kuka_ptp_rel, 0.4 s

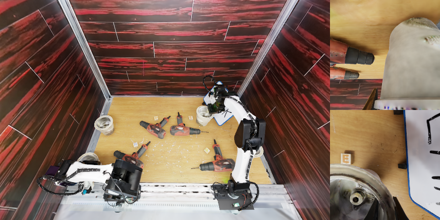R joints 4 117 105 -59 -2 -4, 467 -260 133, 31 6 -95, 16 -99 -1, 20. L joints 82 59 45 -73 35 -96, 115 436 138, 57 -3 -82, 6 100 0, 20. Camera -134 62 897, 63 0 -78, 0 -100 -1

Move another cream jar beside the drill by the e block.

R: PTP_REL {A1 0.07, A2 -0.04, A3 -4.37, A4 3.82, A5 0.05, A6 -0.07}
R: GRIP(0.0)
L: PTP_REL {A1 -0.07, A2 0.08, A3 -3.91, A4 3.65, A5 -0.03, A6 -0.29}
L: GRIP(0.0)
